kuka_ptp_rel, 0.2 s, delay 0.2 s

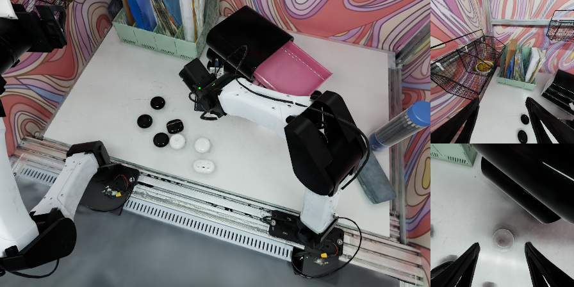R joints 58 113 81 -35 24 42, 299 41 75, 54 9 -83, 19 -98 1, 69. L joints 26 35 68 -50 11 3, 198 362 387, 93 23 -27, 24 -97 0, 72. Camera -96 -66 696, 38 10 -92, 28 -96 0

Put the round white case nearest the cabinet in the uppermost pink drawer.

R: PTP_REL {A1 -0.02, A2 1.86, A3 -3.50, A4 5.21, A5 -0.02, A6 0.00}
R: GRIP(70.5)
L: GRIP(71.7)
